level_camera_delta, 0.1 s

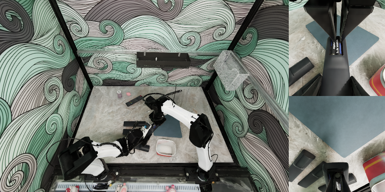R 97 792 410, 0 100 -2, 70 -1 -71, 10. L 38 813 352, 59 52 62, 73 0 -69, 44. Camera 901, 1 77 64, 100 -2 0

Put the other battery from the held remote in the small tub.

R500493501501500500490 L500500500500500500456
